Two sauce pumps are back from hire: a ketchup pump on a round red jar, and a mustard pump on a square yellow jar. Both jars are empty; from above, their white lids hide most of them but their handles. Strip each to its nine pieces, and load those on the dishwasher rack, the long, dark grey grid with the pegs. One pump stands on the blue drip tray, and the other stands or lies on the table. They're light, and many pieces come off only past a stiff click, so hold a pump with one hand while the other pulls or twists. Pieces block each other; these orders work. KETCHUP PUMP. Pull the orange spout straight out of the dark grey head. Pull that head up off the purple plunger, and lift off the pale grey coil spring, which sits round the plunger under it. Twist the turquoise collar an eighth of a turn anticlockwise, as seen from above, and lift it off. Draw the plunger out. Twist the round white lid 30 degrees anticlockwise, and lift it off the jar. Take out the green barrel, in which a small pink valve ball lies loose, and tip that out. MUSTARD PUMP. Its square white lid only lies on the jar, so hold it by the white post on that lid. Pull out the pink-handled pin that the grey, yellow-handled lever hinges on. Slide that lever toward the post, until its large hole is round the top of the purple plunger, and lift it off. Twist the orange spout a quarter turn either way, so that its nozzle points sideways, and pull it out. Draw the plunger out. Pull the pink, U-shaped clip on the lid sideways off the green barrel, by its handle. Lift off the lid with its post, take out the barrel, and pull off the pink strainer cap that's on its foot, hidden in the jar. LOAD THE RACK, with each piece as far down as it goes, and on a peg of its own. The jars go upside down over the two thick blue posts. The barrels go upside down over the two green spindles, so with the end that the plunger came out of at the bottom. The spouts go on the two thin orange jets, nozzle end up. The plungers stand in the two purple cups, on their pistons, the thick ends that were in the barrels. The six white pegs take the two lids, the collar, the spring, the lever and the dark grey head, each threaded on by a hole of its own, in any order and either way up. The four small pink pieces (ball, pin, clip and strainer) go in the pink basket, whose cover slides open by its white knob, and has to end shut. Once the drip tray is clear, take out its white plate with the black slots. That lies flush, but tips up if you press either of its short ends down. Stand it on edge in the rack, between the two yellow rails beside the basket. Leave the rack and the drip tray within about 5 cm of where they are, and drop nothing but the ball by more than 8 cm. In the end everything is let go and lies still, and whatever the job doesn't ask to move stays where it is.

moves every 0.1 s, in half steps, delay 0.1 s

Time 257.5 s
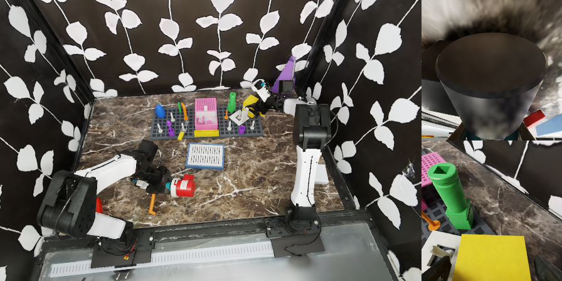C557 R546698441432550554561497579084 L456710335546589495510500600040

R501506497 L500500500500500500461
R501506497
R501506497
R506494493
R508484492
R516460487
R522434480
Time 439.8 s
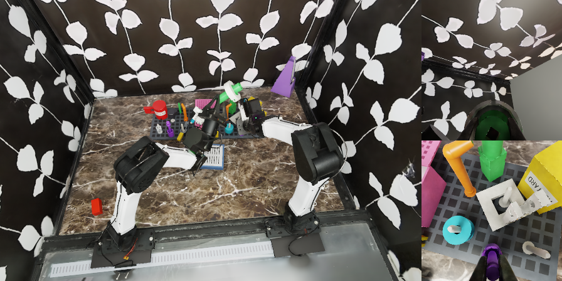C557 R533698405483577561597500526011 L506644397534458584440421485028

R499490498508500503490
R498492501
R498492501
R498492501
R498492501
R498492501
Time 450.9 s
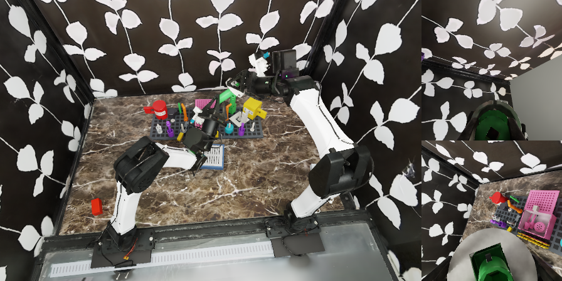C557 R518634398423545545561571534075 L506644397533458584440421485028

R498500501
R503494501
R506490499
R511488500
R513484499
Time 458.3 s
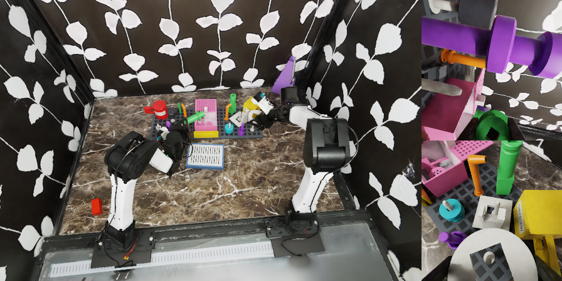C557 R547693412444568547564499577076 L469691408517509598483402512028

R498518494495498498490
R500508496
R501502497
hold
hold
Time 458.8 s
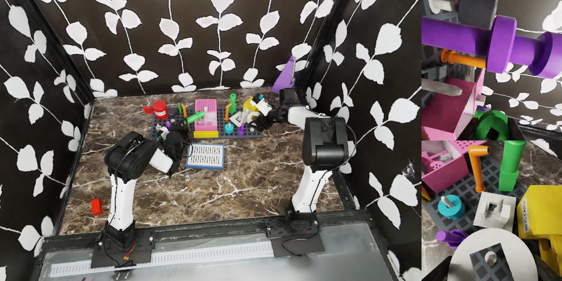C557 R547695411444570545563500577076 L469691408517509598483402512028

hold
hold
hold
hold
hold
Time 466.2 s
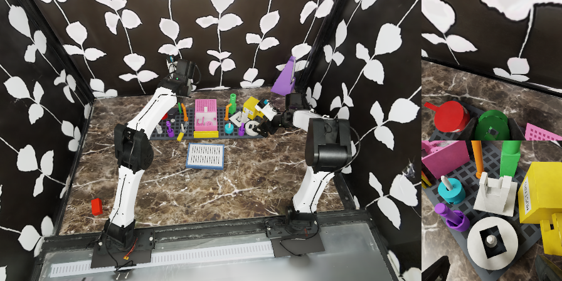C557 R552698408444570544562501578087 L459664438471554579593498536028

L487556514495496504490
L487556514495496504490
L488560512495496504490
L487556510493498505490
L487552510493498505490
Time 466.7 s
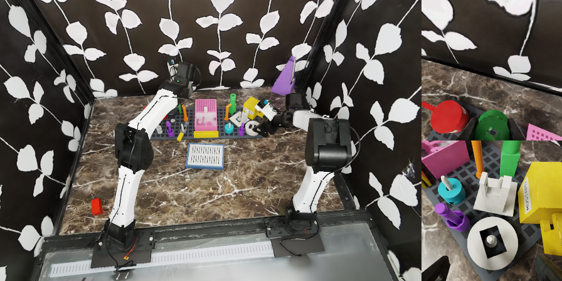C557 R552698407444570544562501578087 L459667439471554579593498536028

L487542510494498502490
L487540510494496502490
L486542508494496502490
L488542507494496502490
L492538506494498502490
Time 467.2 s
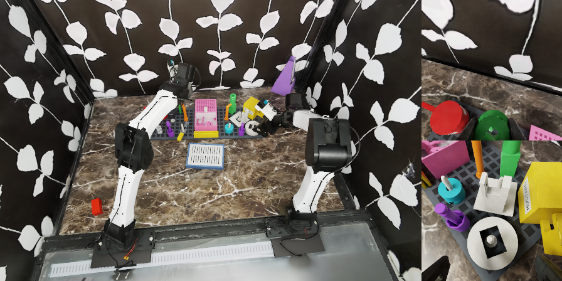C557 R552698407444570544562501578087 L459667439470554579593498536028

L497528503
L500512500
hold
L500494500
L502494499
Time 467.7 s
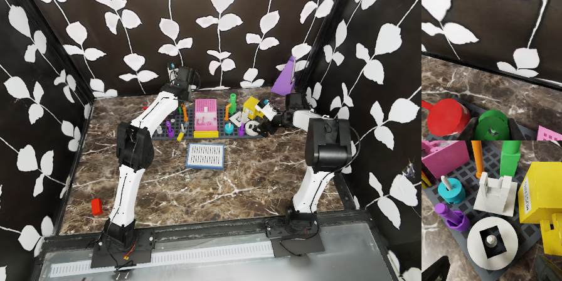C557 R552698407444570544562501578087 L458673440469556577593500537028

L502494499
L500494500
L500494500
L500494500
L500494500
L500496500
L500496500
L500496500
L500496500
L500496500
L500496500
L500496500
L500496500
L502498499
L502500499
L501506497
L503512497
L502512495
L503506497
L505504496
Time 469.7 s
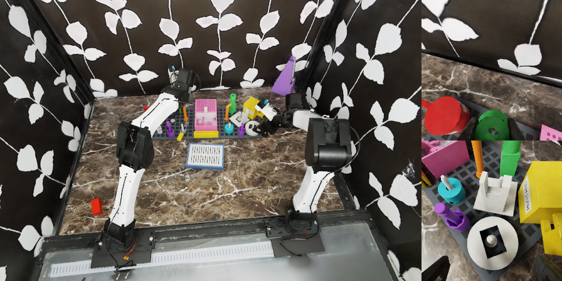C557 R552698407444570544562501578087 L458676440469557576593501537028

L505500496
L505502496
L504498498
L504500498
L503504497
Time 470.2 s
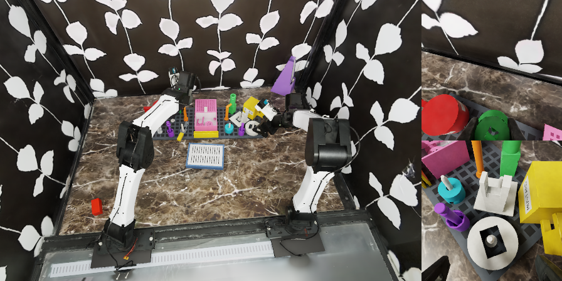C557 R552698407444570544562501578087 L458679440469557576593501537028

L503498497
L503500497
L504498498
L504502498
L504502498
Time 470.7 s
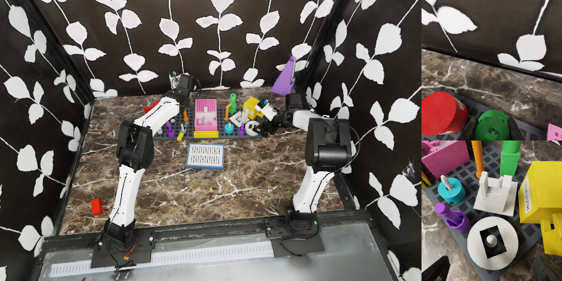C557 R552698407444570544562501578087 L457682440468557576593501537028

L504504498
L503506497
L503508497
L504510498
L504508498
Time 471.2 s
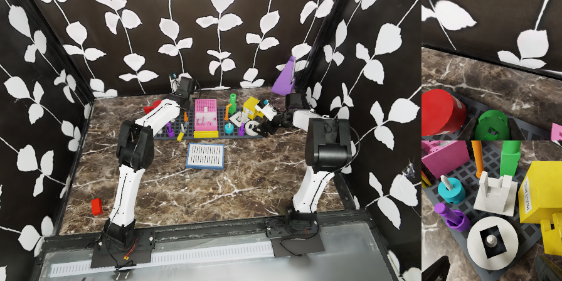C557 R552698407444570544562501578087 L457686439469557576593501537028

L504508500
L504514498
L504514498
L504516498
L504518498
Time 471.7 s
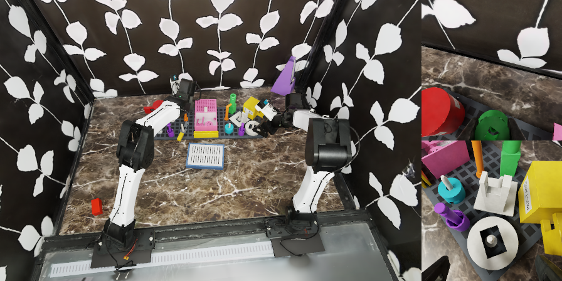C557 R552698407444570544562501578087 L458687440469556577593500537028

L504518498
L506516498
L504514498
L503512497
L503514497
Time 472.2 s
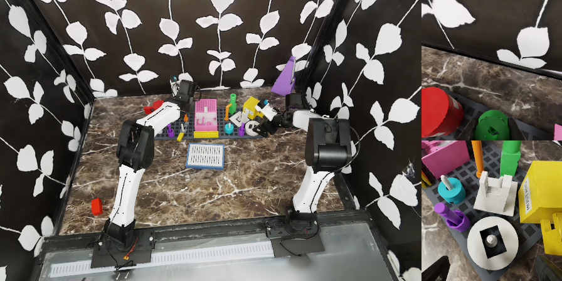C557 R552698407444570544562501578087 L458688440469555578593499537028

L503514497
L503512497
L501510497
L501508497
L500506500
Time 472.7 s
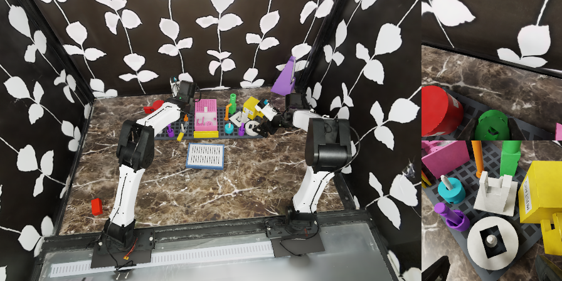C557 R552698407444570544562501578087 L458689439469555577593500537028

L500504500
hold
hold
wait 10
L500500500500502500514
L500500500500502500512
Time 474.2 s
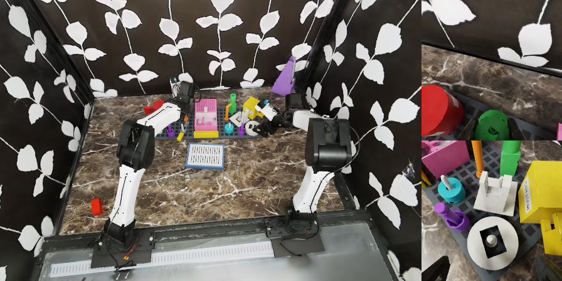C557 R552698407444570544562501578087 L457690439469555577593500538028

L502500499500502500510
hold
hold
hold
L503490492
L506482484
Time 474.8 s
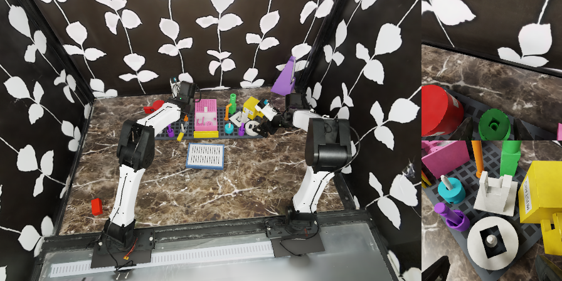C557 R552698407444570544562501578087 L457690439468555577593500538039

L513458468
L520428456
L547420447504510498500
L568420445507516497500
L554442457506514498500
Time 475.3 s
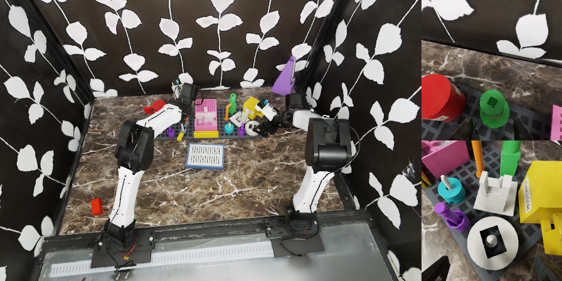C557 R552698407444570544562501578087 L461688434470557577594502535039

L557472467503516497500
L562490473503522497500
L575498472503528497500
L567484480507524495500
L571472483508524492500
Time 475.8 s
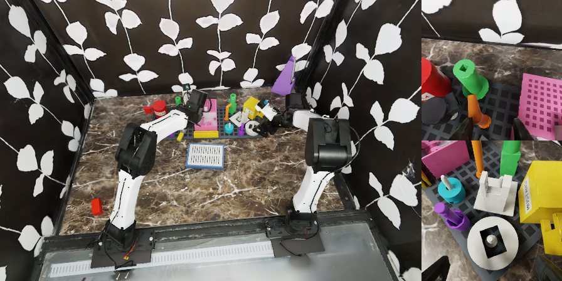C557 R552698407444570544562501578087 L472691427478559578597504524039

L566466487509524492500
L562472487508524492500
L557474486506522493500
L554470488508520492500
L542468491508516494500
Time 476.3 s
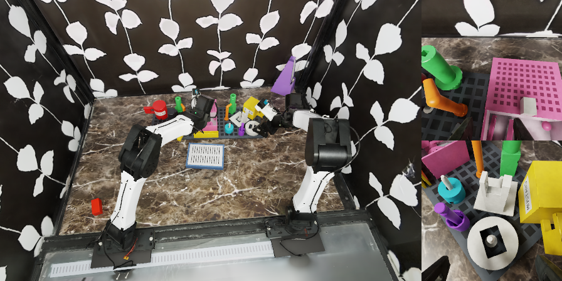C557 R552698407444570544562501578087 L482694424489559580599502513039

L535470491507514495500
L532468493507514495500
L532468493507512495500
L534472492505512496500
L533472490505512496500
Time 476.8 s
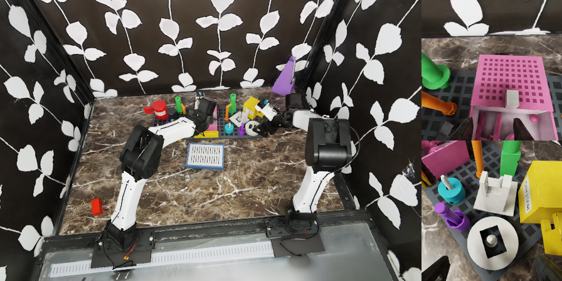C557 R552698407444570544562501578087 L486694422493558581600501508039

L533474490505512496500
L525474493505510496500
L520474496505508496500
L516474497503508497500
L514474496503506497500
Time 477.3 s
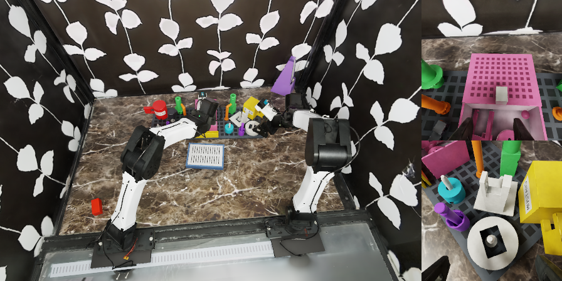C557 R552698407444570544562501578087 L489694422496558581600501505039

L514474496503506497500
L514474496503506497500
L512474497503506497500
L510476498503504497500
L506476499
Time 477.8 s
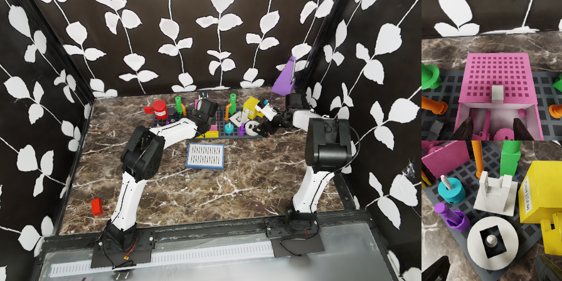C557 R552698407444570544562501578087 L490694421498558581600500502039

L502482499
L500490500
hold
hold
hold
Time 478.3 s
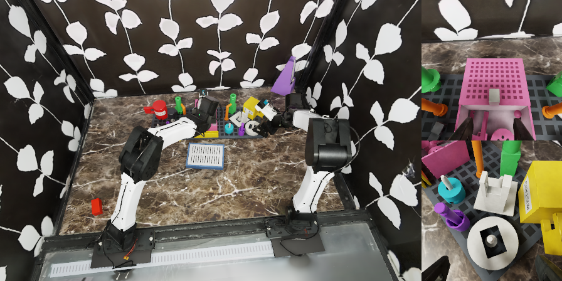C557 R552698407444570544562501578087 L491691421499557582600499502039

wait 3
L499510509
L500516520
L501524532
L500534539
L499556538494502502500
L492568532491500504500
L487562532491500504500
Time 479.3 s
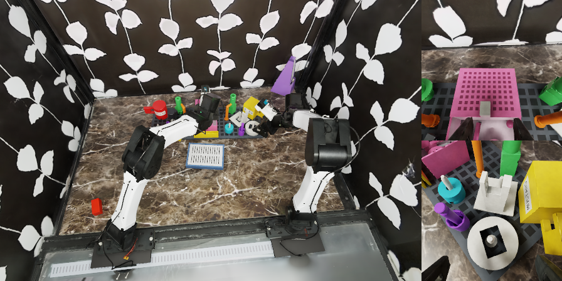C557 R552698407444570544562501578087 L494689425502555584600497500039

L487550530493498503500
L488546527495498504500
L489550524493498505500
L488554518492500506500
L486554517492498506500
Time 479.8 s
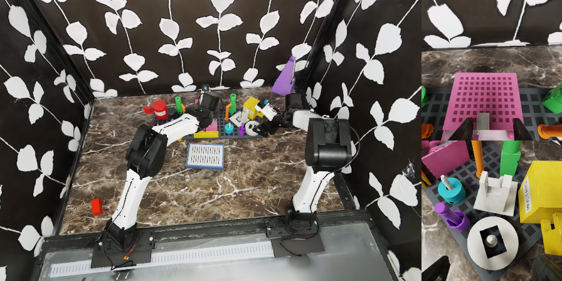C557 R552698407444570544562501578087 L494691429502555584600496500039

L485552515492498506500
L485550515493498505500
L486548513493498505500
L484548509493498505500
L484548509493498505500
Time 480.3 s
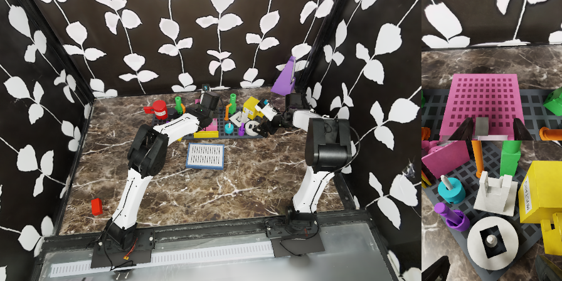C557 R552698407444570544562501578087 L494692430502555583600497500039

L484548509493498503500
L484548509493498503500
L486542508493498503500
L492524506
L501502502
L504490500
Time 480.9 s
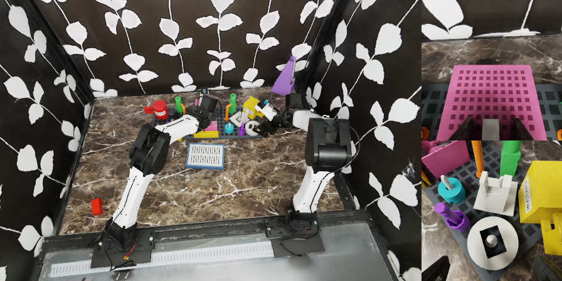C557 R552698407444570544562501578087 L492699431500558581600499501039

L504494498
hold
hold
hold
hold
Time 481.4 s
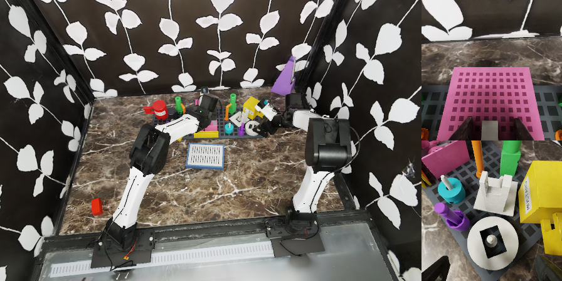C557 R552698407444570544562501578087 L492699431500558581600499501039

hold
hold
L500496500
L500496500
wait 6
L500496500502500499462
L500496500502500499462
L500498500502500499485
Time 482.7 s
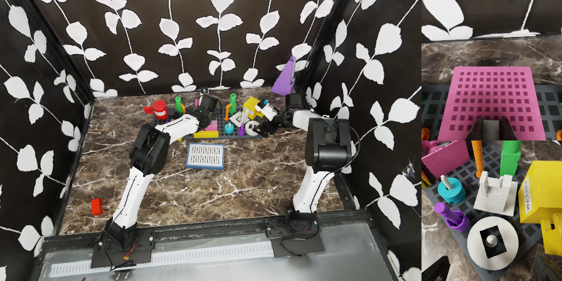C557 R552699407444570544562501578087 L491699431500558581600499501016

L503498501502500499487
L503498501501502497487
L503498501501502497487
L501498493
L504498483
L500498461
L500500444
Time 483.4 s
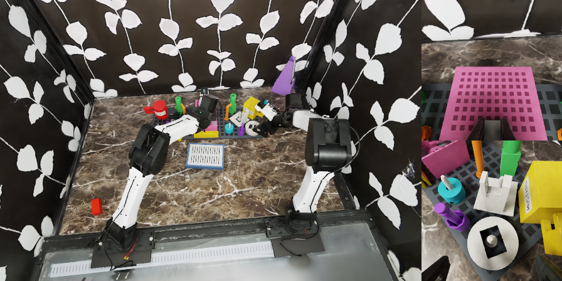C557 R552699407444570544562501578087 L491699431499558582600499501014

L498500435
L498500440
L497500453
L496500460
L498500466
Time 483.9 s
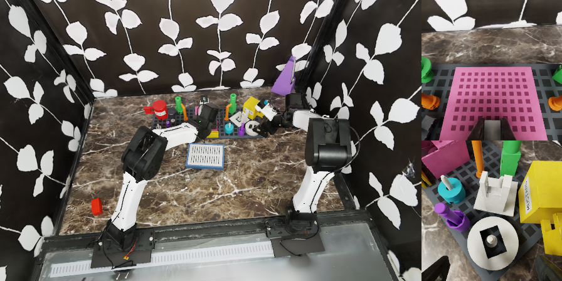C557 R552699407444570544562501578087 L491699419500558582600499501014

L497500468
L497500473
L496500476
L497500482
L495500483
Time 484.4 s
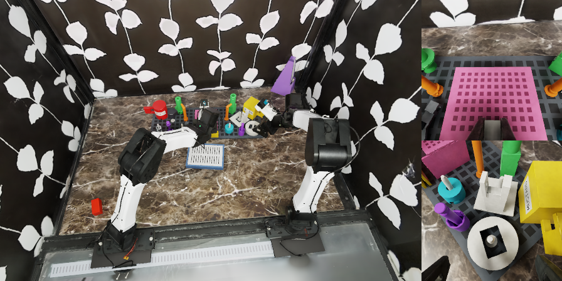C557 R552699407444570544562501578087 L491699414500557582600499501014

L496500480
L496500480
L496500485
L494500492
L495500493
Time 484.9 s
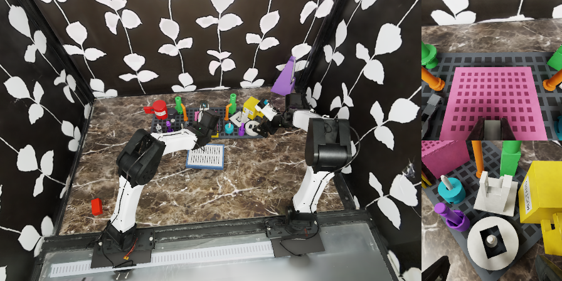C557 R552699407444570544562501578087 L491699411500557582600499501014

L495500493
L497500493
L496500495
L498500496
L497500497
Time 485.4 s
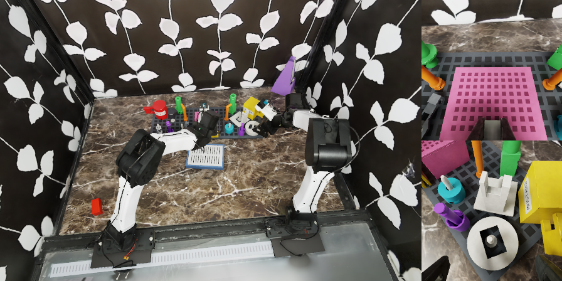C557 R552699407444570544562501578087 L491699411500557582600499500014

L498500496
R496496495506498498460 L496500495498498501527
R489492490511494495460 L498500496498498501527
R480484478522486491468 L497500497498498501522
R468468472537480484488 L496498500
R463450475549474481494 L497486499
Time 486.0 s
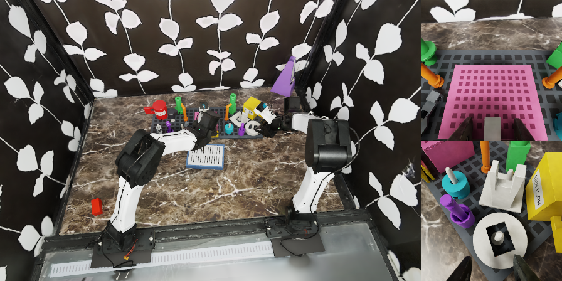C557 R551701405443570543561501579042 L491699410501558582600498501040

R463444479556472478500 L498474496
R465450485558472477500 L499450492
R466456482557474475500 L500430489
R466464482557474475500 L502430490
R466466482558474477500 L506440493
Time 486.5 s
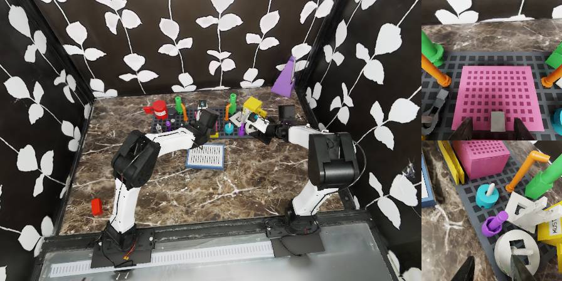C557 R542696396441564550545475586036 L490695409500559581600499501040

R467470484558474477500 L506466498
R467472484560474477500 L504490498
R465470485560474478500 L496506486493500505460
R465468485562476478500 L492510475491502504460
R468466487559478481500 L481520451482504503483
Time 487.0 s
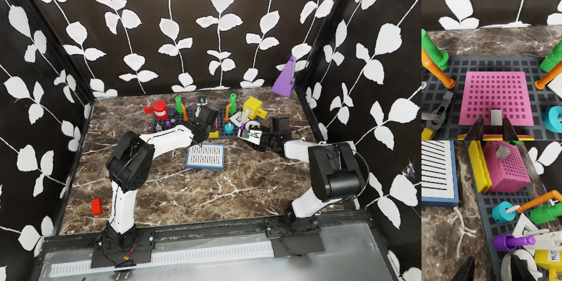C557 R534696388438556555522445581036 L490689407501560580600498501009

R473464492556480483500 L473532433476506504500
R477462497550484485500 L473538427472506506500
R477464497548486486500 L472546425469506505500
R477468492546486487500 L470550421467506505500
R478470490544486485500 L470554419465508504500
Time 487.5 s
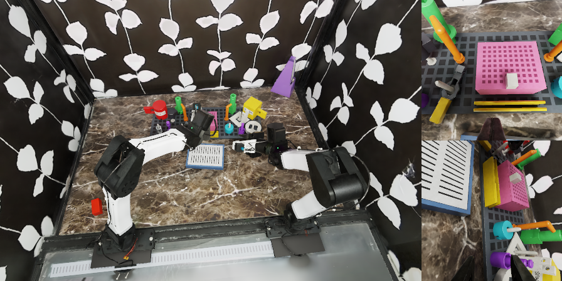C557 R528695383434548558506426567036 L484692395501570571600499499000

R476470491544484485500 L469552418465508504500
R474470490546484487500 L469550418465508504500
R476472491545486487500 L469548422467508505500
R473482483548484486500 L474542435472506506500
R471490482552482484500 L478538444476504504500
